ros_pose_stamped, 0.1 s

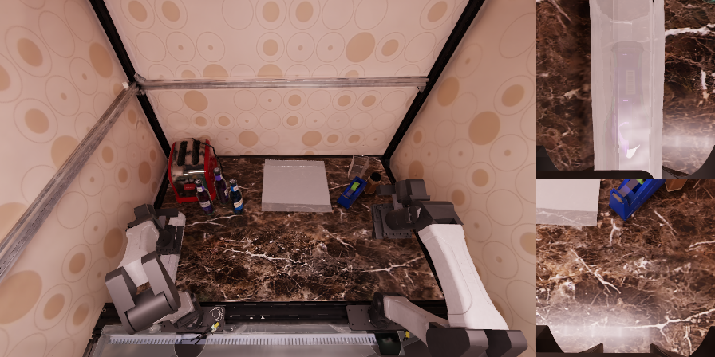R 193 -308 199, 41 0 -91, 1 -100 0, 50. L 197 418 49, 26 2 -97, 5 -100 -1, 54. Camera -125 62 876, 64 -1 -77, -1 -100 0
right_pose: {position: {x: 0.1933, y: -0.3078, z: 0.1991}, orientation: {x: -0.978, y: -0.007, z: -0.208, w: 0.000}}
right_gripper: {position: 0.0504}
left_pose: {position: {x: 0.1973, y: 0.4179, z: 0.0493}, orientation: {x: -0.991, y: -0.024, z: -0.130, w: 0.006}}
left_gripper: {position: 0.0543}

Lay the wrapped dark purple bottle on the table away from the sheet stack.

right_pose: {position: {x: 0.1934, y: -0.3076, z: 0.1992}, orientation: {x: -0.978, y: -0.007, z: -0.208, w: 0.001}}
right_gripper: {position: 0.0502}
left_pose: {position: {x: 0.1993, y: 0.4280, z: 0.0356}, orientation: {x: -0.993, y: -0.001, z: -0.120, w: -0.005}}
left_gripper: {position: 0.0374}
